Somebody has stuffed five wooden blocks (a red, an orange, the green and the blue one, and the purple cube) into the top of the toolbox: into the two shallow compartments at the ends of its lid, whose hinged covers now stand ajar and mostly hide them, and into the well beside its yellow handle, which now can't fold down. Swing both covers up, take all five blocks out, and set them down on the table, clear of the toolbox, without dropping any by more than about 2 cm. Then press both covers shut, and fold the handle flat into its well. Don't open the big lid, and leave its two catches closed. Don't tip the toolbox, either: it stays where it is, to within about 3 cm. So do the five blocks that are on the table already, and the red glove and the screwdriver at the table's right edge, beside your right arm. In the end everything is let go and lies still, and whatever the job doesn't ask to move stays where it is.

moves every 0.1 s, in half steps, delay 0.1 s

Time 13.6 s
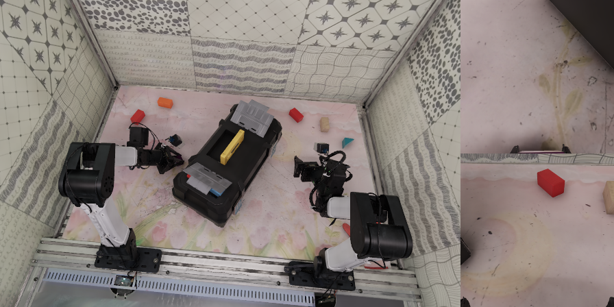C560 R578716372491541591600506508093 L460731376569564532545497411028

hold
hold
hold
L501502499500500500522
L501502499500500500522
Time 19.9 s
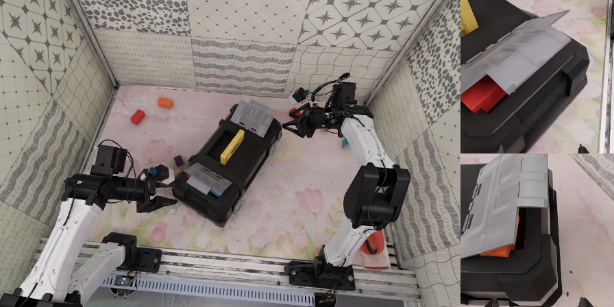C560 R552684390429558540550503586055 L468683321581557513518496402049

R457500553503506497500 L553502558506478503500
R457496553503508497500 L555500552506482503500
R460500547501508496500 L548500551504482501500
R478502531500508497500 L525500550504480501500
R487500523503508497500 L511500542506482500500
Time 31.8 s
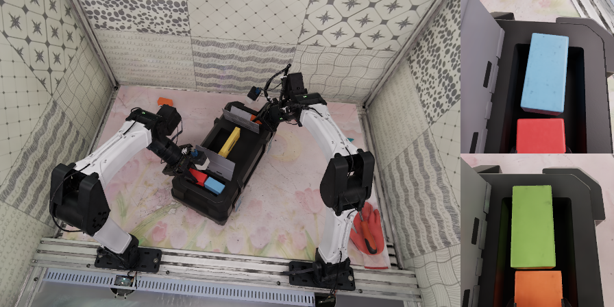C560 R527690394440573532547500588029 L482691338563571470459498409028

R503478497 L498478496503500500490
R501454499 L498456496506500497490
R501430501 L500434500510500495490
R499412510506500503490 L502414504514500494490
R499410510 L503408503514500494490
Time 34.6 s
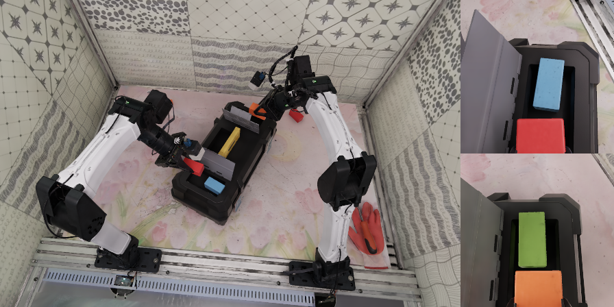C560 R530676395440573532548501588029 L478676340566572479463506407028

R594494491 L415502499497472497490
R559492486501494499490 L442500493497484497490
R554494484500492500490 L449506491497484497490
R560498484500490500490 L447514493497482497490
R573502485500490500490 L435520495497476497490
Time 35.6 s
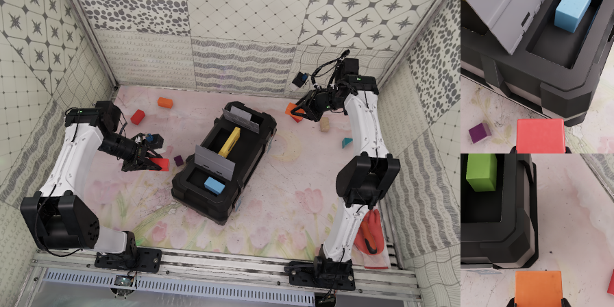C560 R560677396440573534549499587029 L453682344569572499498501400028

R548556495494494500490 L468532503504480496490
R541572494493492502490 L468542503506478497490
R541586494493492502490 L461556505503472497490
R533566500499494501490 L472542507506478497490
R530574503 L479548508506478497490
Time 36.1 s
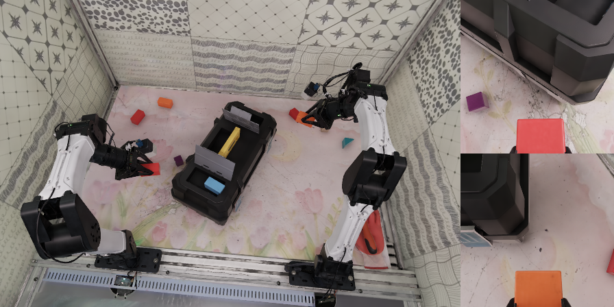C560 R571687394440573532549501587029 L445691344569572509514498401028

R523582504 L482558508507476498490
R521594503 L478574507504470498490
R514568505501494501490 L482556511504476498490
R512572508 L487558515507476498490
R507582507 L491564516508476500490
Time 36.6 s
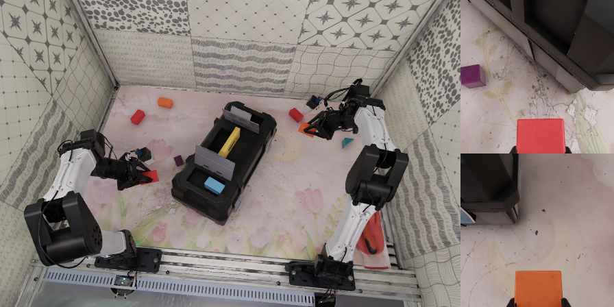C560 R576700394440573532549501587029 L441703345567572517528497404029

R504602501 L493582507506472500490
R504584501 L492560512506478500490
R504582504 L490556518510478501490
R503574506 L490554520511480502490
R501576501 L492562512507480501490
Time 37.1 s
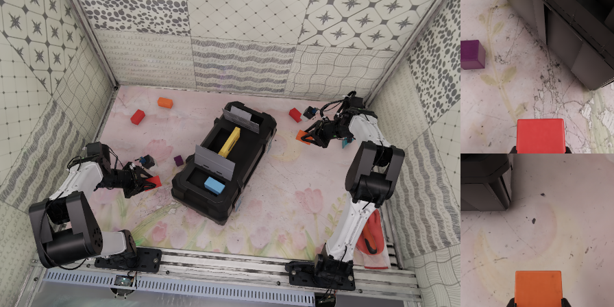C560 R576714394440573532548501588029 L441717345565572525540496408029

R500574500 L493556510504482501490
R500558500 L492540515506486503490
R500548500 L492534512506490503490
R500542497 L493532507506494503490
R500544494 L496532502
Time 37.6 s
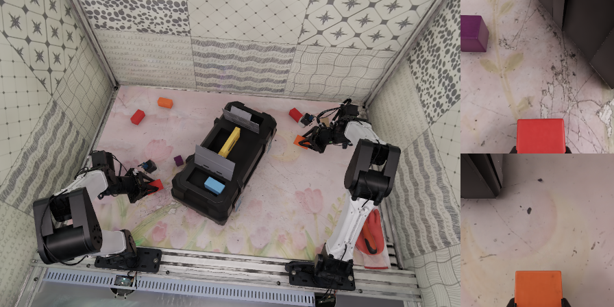C560 R577723395440573533548500588029 L441725346563572531547496412029

R498546493 L499530499
R498544493494498503490 L497526500
R498542490494498503490 L497526497
R498540490493498502490 L498528496
R498538490493498502490 L498524493
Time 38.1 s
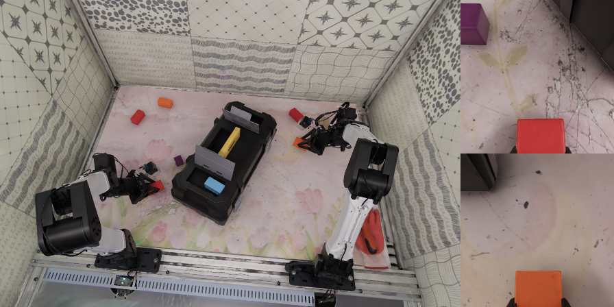C560 R577727395440573534548499588029 L441729346562571532548497412029

R498532490493498502490 L498518496
R497528489493498502490 L498512496
R498526487493498502490 L498510493
R498526487493498502490 L500510492
R498524487492498503490 L500510492
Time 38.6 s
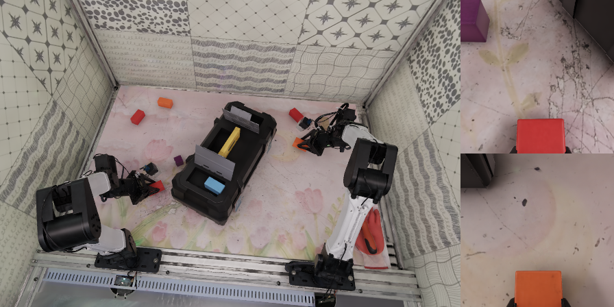C560 R577728396440573534548498588029 L441731347562571532548498412029

R497522489493498502490 L498508493
R498514493 L497504497
R498504496
hold
hold
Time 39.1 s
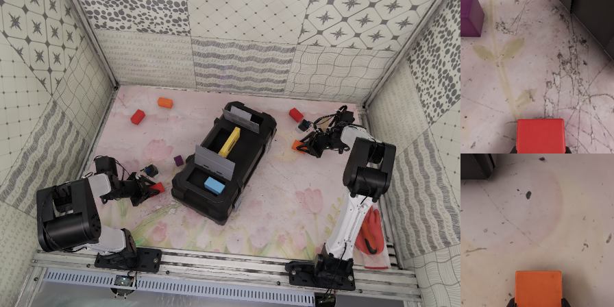C560 R576731395440573532547500588029 L441732346562572532548498413029

hold
hold
hold
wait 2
R501498499500500500523 L501500499500500500523
R501498501500500500523 L501500499500500500523
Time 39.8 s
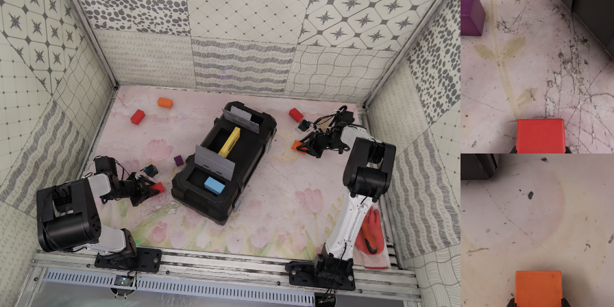C560 R576731394439573532547501588031 L441732346562572532549498413031

R501500501500500500516 L500500500500500500517
R501498501
R503498503
hold
R500474503 L501474501
R500450503 L500452503
R497404500 L502406507500506500500
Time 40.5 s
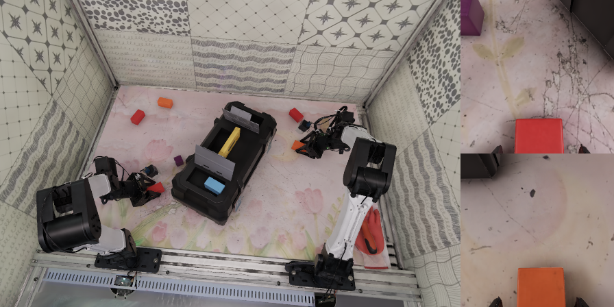C560 R576731394439573531547502588050 L441731345562572533549498413050

R496364496 L504374514500512500500
R486332482506500500500 L515358516497526500500
R486360482507500498500 L518406498491524498500
R480364471 L529412489487534496500
R463374467 L541416478483542495500
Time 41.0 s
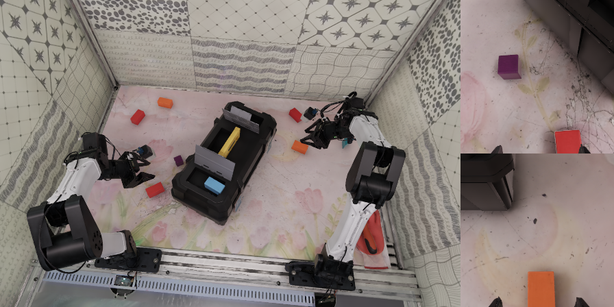C560 R576711393439573532547500588050 L440708352562571532541505409050

R444362463 L552392490487552496500
R414356470 L567388482493556496500
R393358476 L579400466488556495500
R393392484 L581426449486550495500
R406426494496508496500 L578442446486544495500
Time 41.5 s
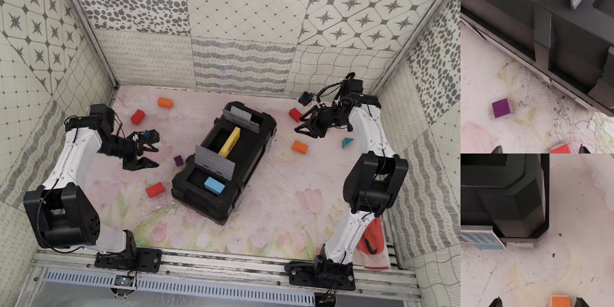C560 R562688390437571531544500590050 L450689354568573510511504401050

R419450503496512496500 L571454448487538496500
R448462507497512494500 L553466462490526496500
R445466513500512494500 L558472463491524498500
R439470520503510494500 L566476460491524498500
R422478524503510494500 L577474456494528497500
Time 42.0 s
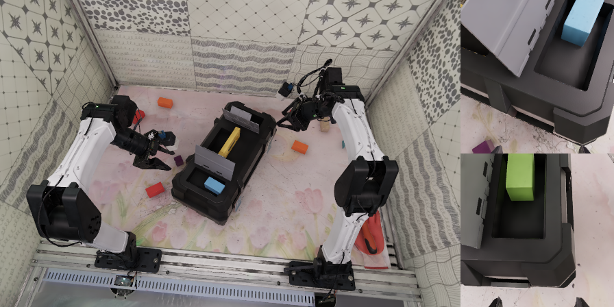C560 R547680389437572529545504589050 L462682346568573492488501401050

R435486525504508496500 L563478466494520497500
R442494528504508496500 L555482469493514499500
R455496532504510496500 L548486473493510499500
R455492535507510495500 L550486475494510497500
R455492529507508495500 L546486479497510497500
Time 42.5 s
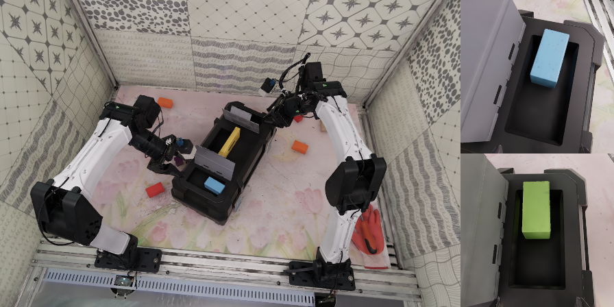C560 R534679391438573528545505589050 L474680339566573481473499404050

R460490526507508495500 L539486487500508497500
R474490525508508497500 L528486493
R480492525508508497500 L525488496500504497500
R480492522508508497500 L522488496
R476492524508506497500 L524488495500504497500
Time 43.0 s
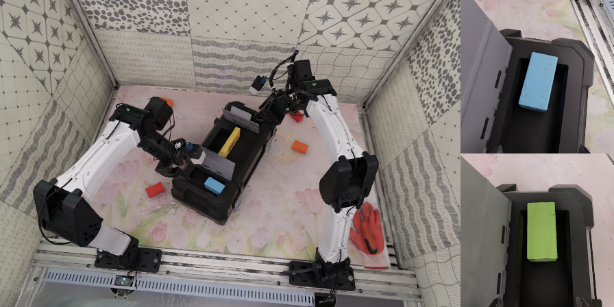C560 R528679392438574528546505589050 L480679336565572477468498405050

R474490523508506497500 L525488493
R476490524508506497500 L524488495500504497500
R480490522508506497500 L522488496
R485492519508506497500 L517490499
R491492516508506497500 L513490501
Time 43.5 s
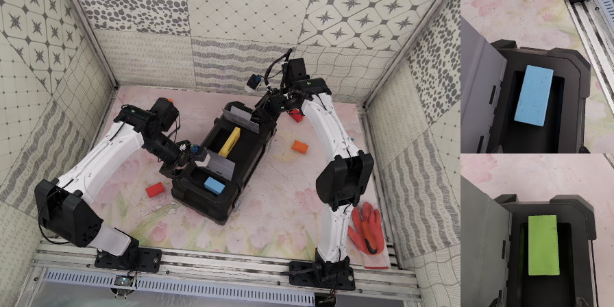C560 R525678393438574528546505589050 L483679334564572475466498406050

R494492516508504497500 L510490504
R494492516508504497500 L509490502
R494492516508504497500 L509490502
R492492515507504498500 L509490502
R495494512504502498500 L507492501
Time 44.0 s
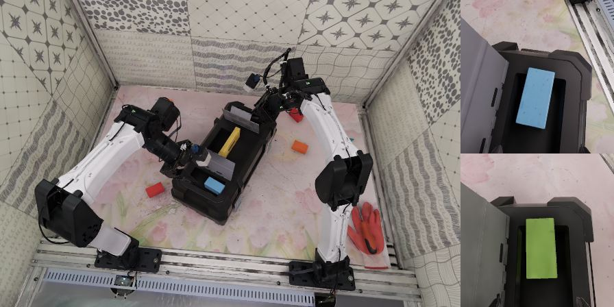C560 R524678394439574530547503588050 L483679334565572475466498406050

R498498509 L504496498
R502500504
hold
hold
hold
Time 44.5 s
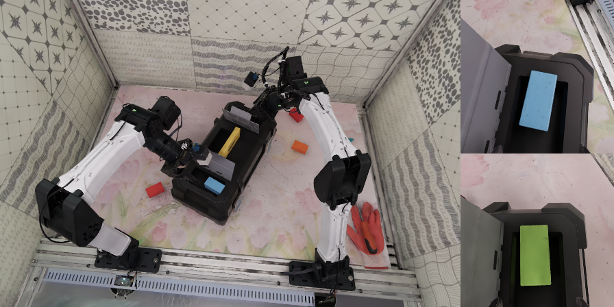C560 R523677396440574532548501588050 L484678335565572475466499406050

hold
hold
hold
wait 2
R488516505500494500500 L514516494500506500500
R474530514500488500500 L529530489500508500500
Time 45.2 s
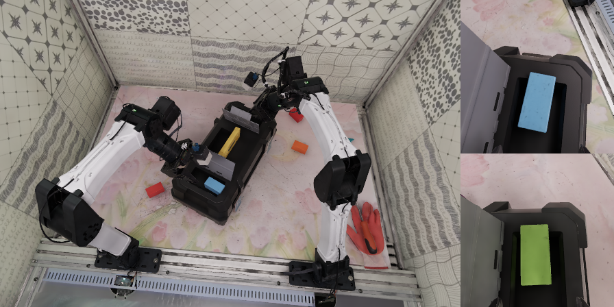C560 R523678396440574532548501588050 L484678334565572475466498406050

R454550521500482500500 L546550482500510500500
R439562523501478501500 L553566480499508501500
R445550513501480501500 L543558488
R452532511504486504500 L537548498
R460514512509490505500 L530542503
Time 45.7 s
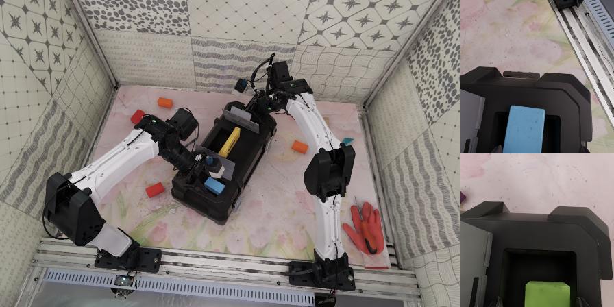C560 R517689399440576525542503591050 L492686328562571468458496409050

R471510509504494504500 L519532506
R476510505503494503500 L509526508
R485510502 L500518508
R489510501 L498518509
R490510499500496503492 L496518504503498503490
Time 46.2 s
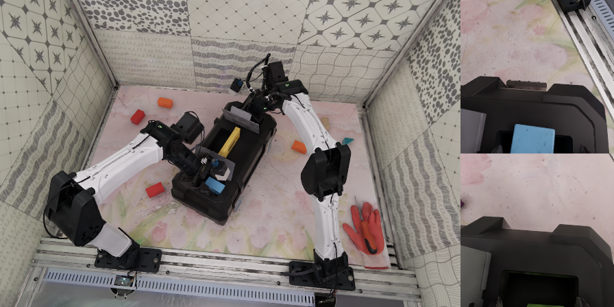C560 R514689401438574526540500592050 L496688328564570469459497409050

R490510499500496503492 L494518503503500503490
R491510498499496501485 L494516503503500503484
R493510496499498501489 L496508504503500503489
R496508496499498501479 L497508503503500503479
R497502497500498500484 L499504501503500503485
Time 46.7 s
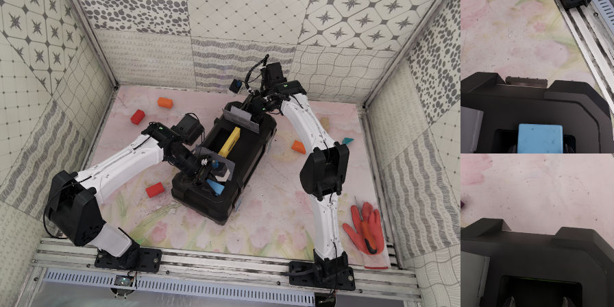C560 R512691401438574525539501592031 L496690329563571469459497409030

R500496497500500500488 L499502501501500501488
R500496497500500500489 L499504501501500501489
R501486499502500504489 L499494501501500501489
R501476499503500506490 L497484500
R501452499506500514490 L499458501
R501428499509500519490 L497434503
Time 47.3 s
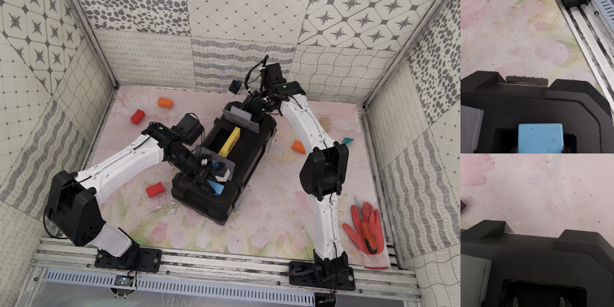C560 R512691401436573525538502593029 L495690329563572470460497409028

R503402500511502526490 L501412501
R506380500514504529490 L500408497
R510388501515504525490 L498438490
R513406504514504518490 L497466489493502502490
R511430502512504511490 L496488486490502502490
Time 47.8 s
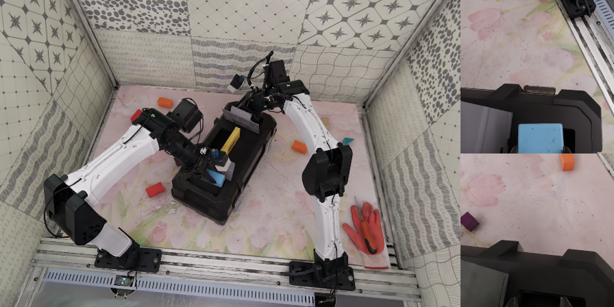C560 R510683401428565525536504593029 L496677331564572473460501408028

R511446502509504508490 L500490492494500500490
R511448502510506507490 L503486494
R513450504509506505490 L504484496
R511454502509504505490 L504482496
R509464502507504504490 L504484498
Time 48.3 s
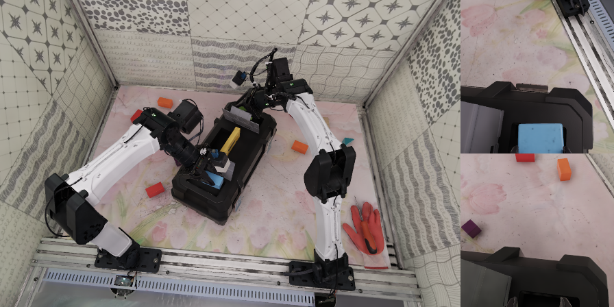C560 R510679401427562527537503593029 L495677330562573471460498408028

R504478504 L503490497
R500492503 L503494497
L501496496
R499504501 L501496496
R499504501 L503496497
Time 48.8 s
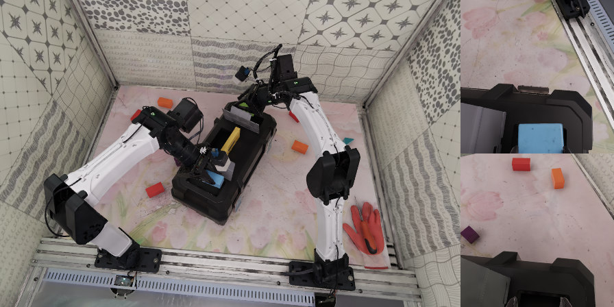C560 R511675401426560530538501592029 L495676330563572471460498408028

R500504500
R500504500
R500504500
R500504500
R500504500
R500504500
R500504500
R519504493 L479500511500496500490
R539504487497500497490 L461500522500490500490
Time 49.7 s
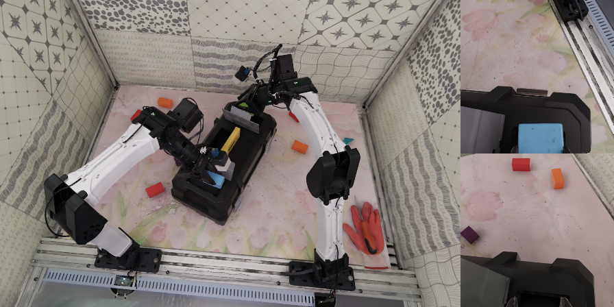C560 R511675401426560530538501592029 L496676329563572471460498408028

R560502476 L441498533500484500490
R573492469500498497490 L424500542500480500490
R576490461498496496490 L423504538499482501490
R573490458498494496490 L421508534499482501490
R571498454498492496490 L422510532497484500490
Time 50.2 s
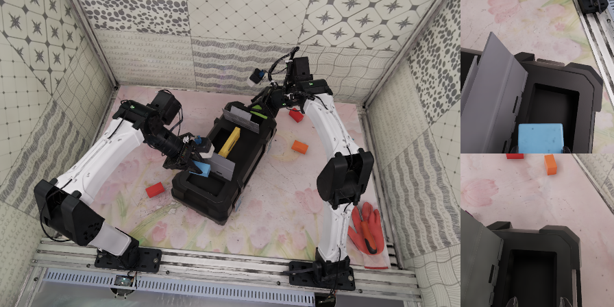C560 R524675398428562532541501591029 L484674338567572481473499404028

R572508450494492495490 L418508534497482500490
R574514448494492495490 L418508534497482500490
R572514450494492495490 L421510534497482500490
R572516447493492496490 L423510535497484500490
R571524448494492497490 L423516538497482500490
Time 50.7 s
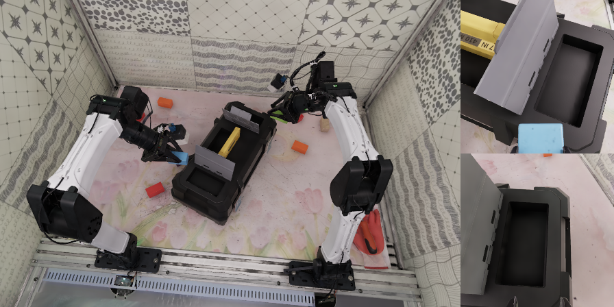C560 R540675393431565532541499591029 L468674347570571492490499401028

R567530447493492496490 L424524542497480500490
R564536447493490496490 L426528543497480500490
R557544452494490497490 L430540542496478499490
R553552453494490497490 L431554540494478500490
R550558454493492499490 L434564540496476499490
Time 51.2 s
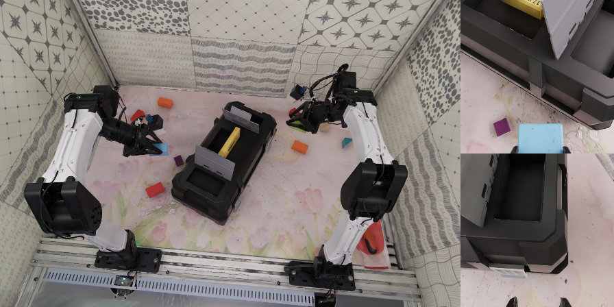C560 R556680386433568531541500591029 L452677356570572505507500400028

R540562461494492497490 L442578537496476499490
R534566466496492499490 L449588535497476500490
R530570470499492499490 L454592534497474500490
R523574478500492497490 L461596532499474499490
R517578481500494497490 L468600530500474500490
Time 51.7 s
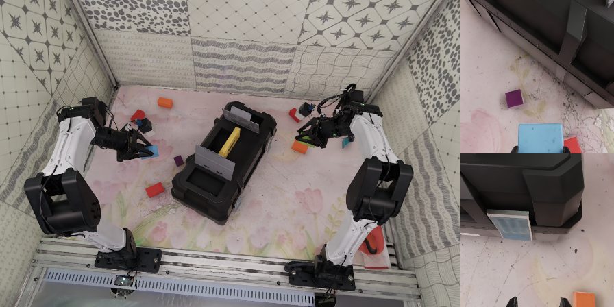C560 R565694380434570527540502592029 L442690361568572515524498403027

R512580487500494497490 L473602527500474500490
R509586490 L479602524501476501490
R508592491 L481602524503476503490
R505600494496498496490 L484602521503476503490
R503606494493498496490 L485600519503478503490
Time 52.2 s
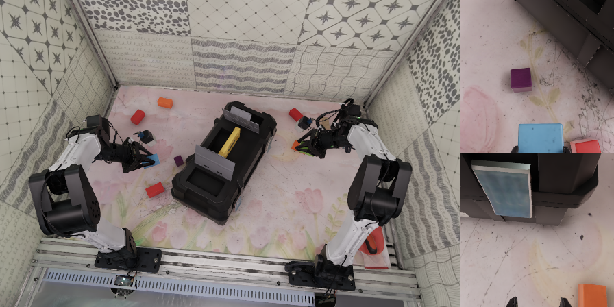C560 R567707379435570528539499592029 L440708362566571523537496407027

R504602496493498496490 L483592519503480503490
R503592494493498496490 L484582518502482504490
R502580491493498496490 L485568516503484506490
R501562490491498498490 L485552514502488504490
R501558487491498498490 L486548509500490506490
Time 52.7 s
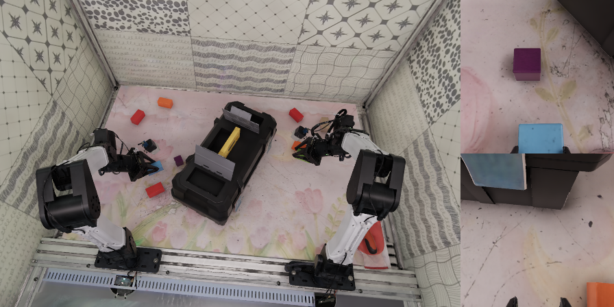C560 R568719380436571529539497592029 L440722363564570530545497411027

R499556486490498499490 L488546505497494506490
R499558480487498499490 L489548498496494504490
R499558480487498499490 L488546495496496504490
R497556479487498499490 L490546493495496506490
R497556479487498499490 L490544493495496506490
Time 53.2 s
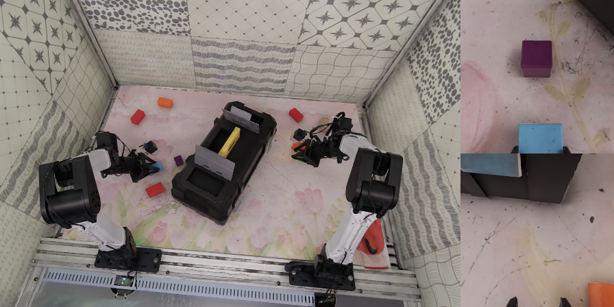C560 R568723380436571530539496592029 L439726365564570533547498412027

R497556479486498498490 L490544493495496506490
R499552477484498499490 L491540492493496505490
R499546477484498499490 L490534491493496505490
R499540475486498501490 L490530491493496505490
R497538476486498501490 L491528489493498505490
